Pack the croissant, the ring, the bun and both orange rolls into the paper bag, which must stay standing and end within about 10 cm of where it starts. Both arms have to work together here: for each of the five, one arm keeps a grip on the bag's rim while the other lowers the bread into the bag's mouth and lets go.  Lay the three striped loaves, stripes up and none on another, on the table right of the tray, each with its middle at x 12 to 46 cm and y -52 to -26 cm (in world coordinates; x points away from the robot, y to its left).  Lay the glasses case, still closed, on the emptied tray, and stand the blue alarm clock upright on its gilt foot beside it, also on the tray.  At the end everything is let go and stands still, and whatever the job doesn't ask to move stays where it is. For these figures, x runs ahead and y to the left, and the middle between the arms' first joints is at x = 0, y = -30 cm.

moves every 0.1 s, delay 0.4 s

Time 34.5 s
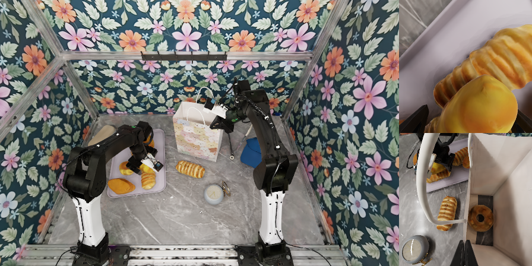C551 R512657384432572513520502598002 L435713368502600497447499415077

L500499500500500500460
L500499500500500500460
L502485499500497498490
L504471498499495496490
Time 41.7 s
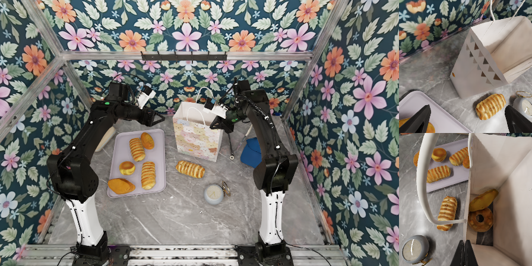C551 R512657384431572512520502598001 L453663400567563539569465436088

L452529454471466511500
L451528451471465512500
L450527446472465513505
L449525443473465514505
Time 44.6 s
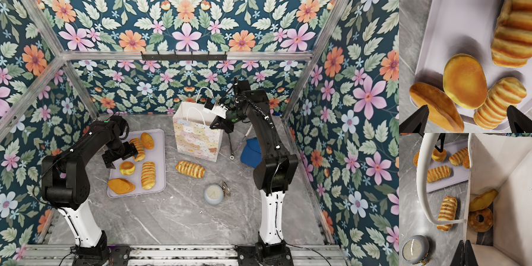C551 R512657384431572512520502598002 L413701367498600502584500554093

L495535506501497500500
L496522507
L496512507
L496506508
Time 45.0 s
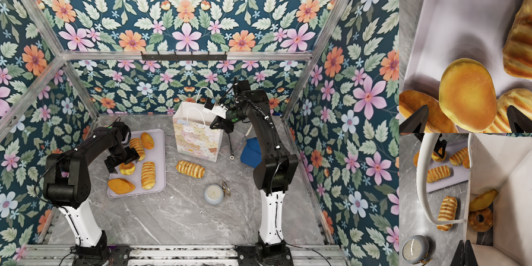C551 R512657384431572512520502598002 L413712366498600501581501559093

L496505506
L496505504
L496505503
L497505502
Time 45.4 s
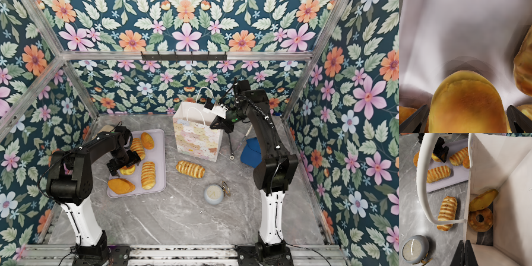C551 R512657384431572512520502598002 L413717366498600502580500560093

L498503501
hold
hold
hold
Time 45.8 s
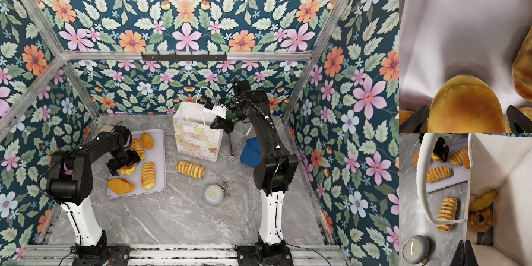C551 R512657384431572512520502598002 L412718367498600502580500561093

hold
hold
L500500499500500500460
L500500499500500500460
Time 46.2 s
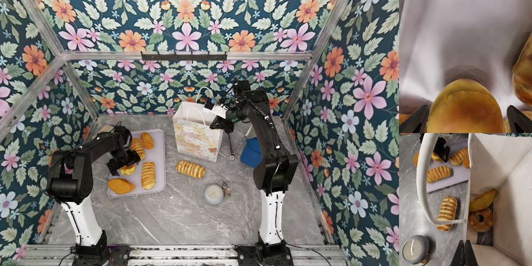C551 R512657384431572512520502598002 L412718367498600503579500561093

L500500500500500500460
L500500500500500500460
L500500500500500500460
L500500500500500500460
L503486498499503498490
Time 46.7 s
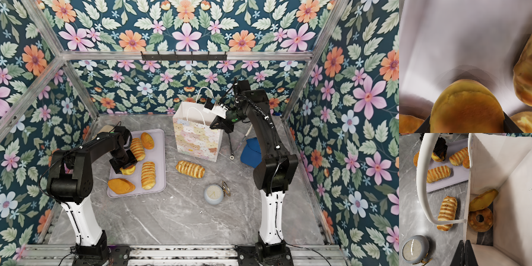C551 R512657384431572512520502598002 L412718367498600503579500561059

L505472497499507496490
L507447502506514491490
L509424510516520486490
L517415525524526484490
L526416538528530483490
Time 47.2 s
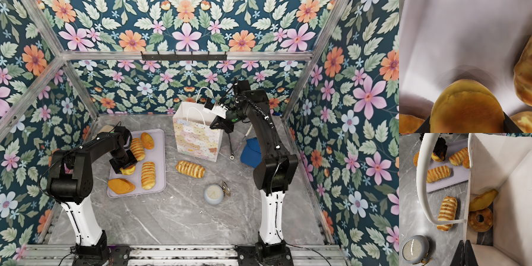C551 R512657384431572512520502598002 L412717366498600501580501560059

L537429548528533483490
L543441551526534484490
L546446549526535485490
L547449548527536486490
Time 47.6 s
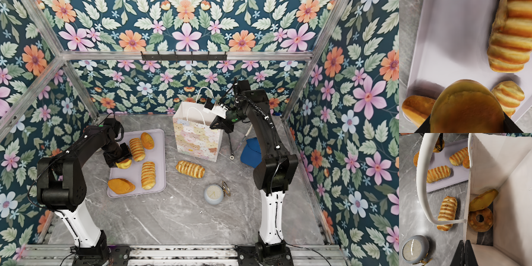C551 R512657384431572512520502598002 L413698372511598515588483545059

L548447543528536487490
L549441542531536488490
L548436539534536489490
L548434535535536489490
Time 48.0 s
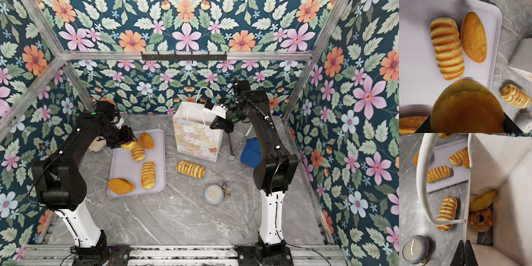C551 R512657384431572512520502598002 L421684385529591530592465517059

L546433530536535490490
L545432527538534491490
L548433524539533492490
L551433523541532493490
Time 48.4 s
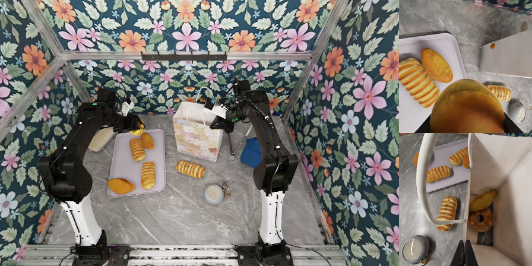C551 R512657384431572512520502598002 L433671397548579539588456481059

L564440524541532493490
L575447524540531494490
L585456521538529494490
L590462516536527494490
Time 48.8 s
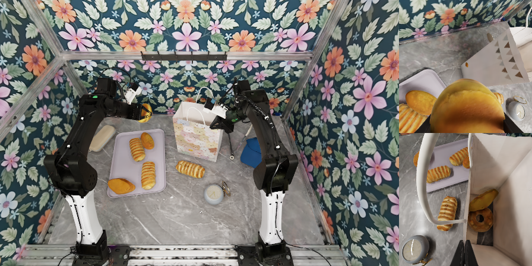C551 R512657384431572512520502598002 L445654406566561544573461443059

L588468508534524494490
L585469503533522493490
L560484499525517495490
L538497498518513498490
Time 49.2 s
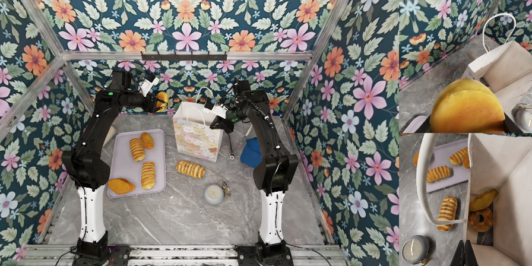C551 R512657384431572512520502598002 L468648412580546539553477419059

L518505498513509500490
L506507500510506501490
L504498500511505499490
L503492498508504499490
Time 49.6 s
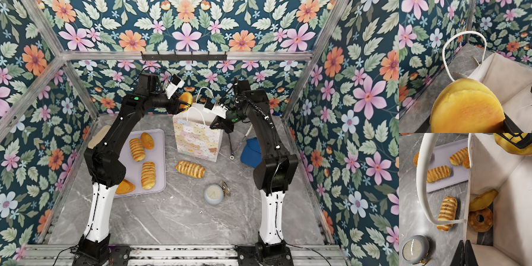C551 R512657384431572512520502598002 L490650411587538532538489408059

L502492496505503499490
L502492496504502499490
L502492496503502499490
L502492496503502499490
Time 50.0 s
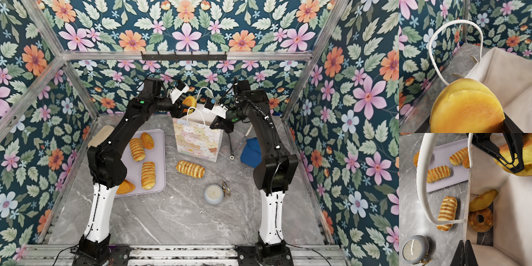C551 R512657384431572512520502598002 L491654412587537532536496407059

L502492495502502499490
L502492495
L502492496
L502492496
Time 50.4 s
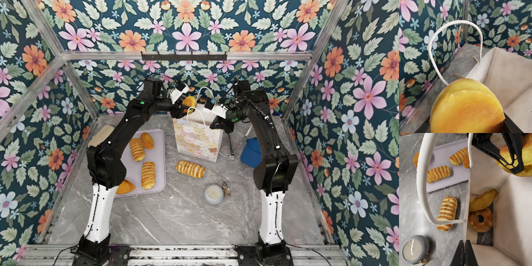C551 R512657384431572512520502598002 L491654412587537532535497407059

L502492496
L502492496
L501492497
L501493497
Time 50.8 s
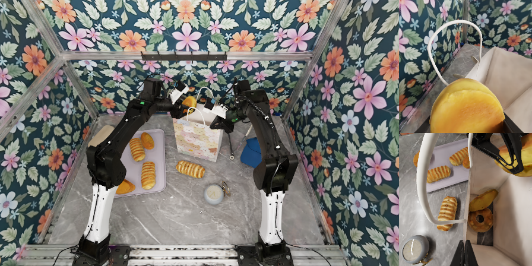C551 R512657384431572512520502598002 L491654412588536532535498406059

L500493498
L500493499
L500493500
L500494501
L500494501
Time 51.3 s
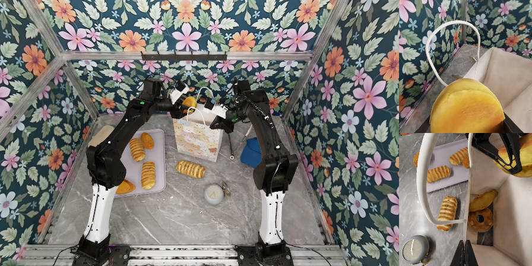C551 R512657384431572512520502598002 L492654411588536531534497406059

L500494501
L500494501
L500494501
L500494501
L500495501
L500495501
L500496501
L500497501
L500497501
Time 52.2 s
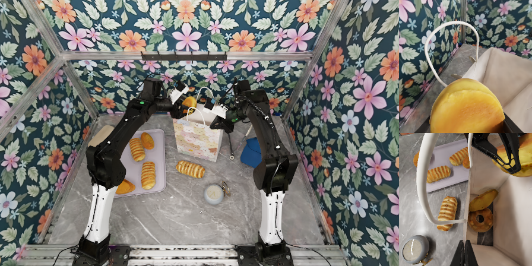C551 R512657384431572512520502598002 L491653411588536530534497406059

L500498501
L500498501
hold
hold
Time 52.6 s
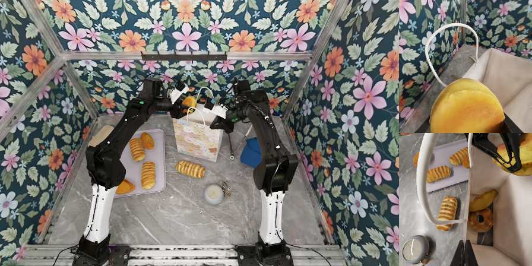C551 R512657384431572512520502598002 L491653411588536531534497406059

hold
L500501501500500500532
L500501501500500500532
L500501501500500500527
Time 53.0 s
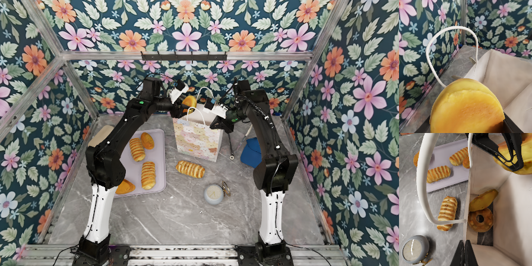C551 R512657384431572512520502598002 L491652411588535531534498406059

hold
L500503500
L500503500
L500503500
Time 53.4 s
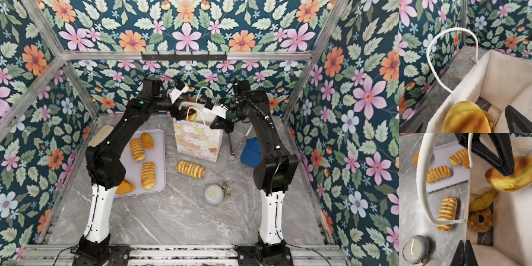C551 R512657384431572512520502598002 L492652411588535531534498406089

L488498494500501502500
L476494488500502503500
L452492480502500508500
L431493475503498512500
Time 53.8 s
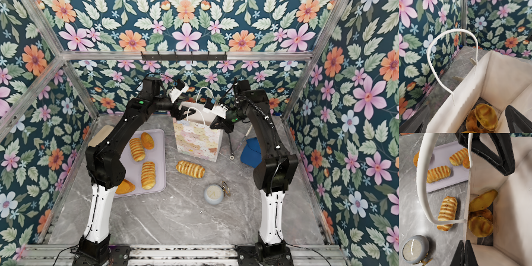C551 R512657384431572512520502598002 L492651411588535531534498406089

L421507470504496519500
L421521467504495525500
L429545462501497531500
L434562460499499535500
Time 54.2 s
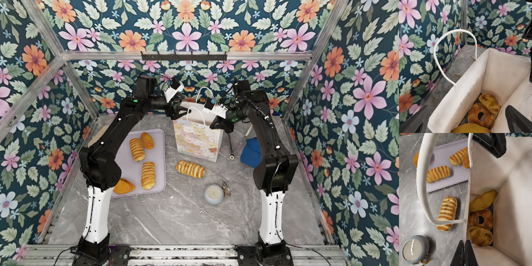C551 R512657384431572512520502598002 L483648409587537533535502406089

L437570455496502538500
L437571451494504538500
L438565445493506538500
L440561440491509537500
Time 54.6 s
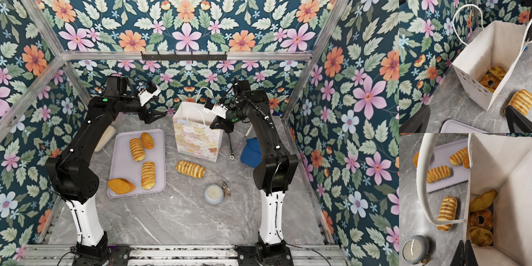C551 R512657384431572512520502598002 L456648399573553543539520410089

L444557434489512535500
L446556430487514534500
L448556425484516532500
L450554421481517531500
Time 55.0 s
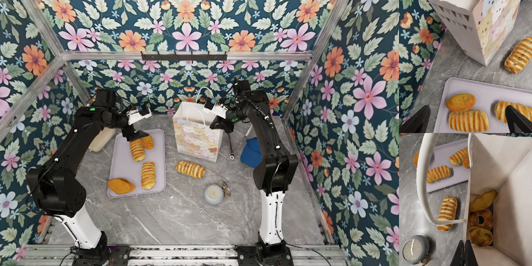C551 R512657384431572512520502598002 L440662387555572542530530409089

L454552422479519529505
L458552422478519527505
L469557435476520523500
L478561447474519520500
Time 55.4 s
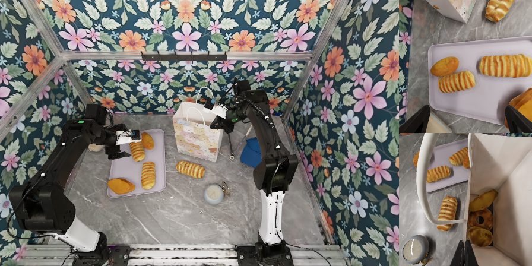C551 R512657384431572512520502598002 L422675367531589533507532406089

L488556463476517515500
L493551471477514511500
L497539478481509507500
L497528480485505504500
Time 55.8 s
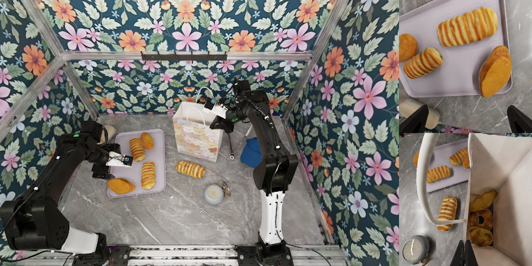C551 R512657384431572512520502598002 L411687351512598518485520403094

L497521480487503503500
L498519479487502502500
L498519478486502502500
L499519478486502501500
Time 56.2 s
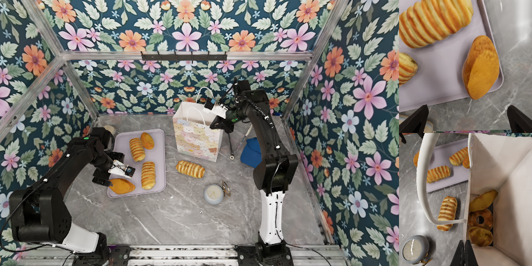C551 R512657384431572512520502598002 L411695349506599509475510404094

L499517480488502501500
L499511484491501501500
L500504490495501500500
L500501496
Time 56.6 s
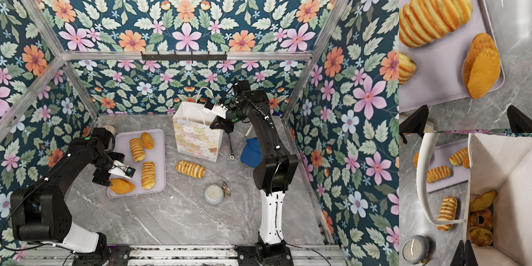C551 R512657384431572512520502598002 L410697348504600506473507404094

hold
hold
hold
hold
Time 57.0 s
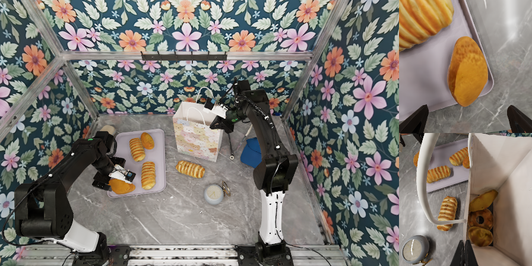C551 R512657384431572512520502598002 L410700344503600499472500404094

hold
L502513504502499500500
L504526508504499500500
L505538506503498500500
L505540507503498500500
L503534508503498500500
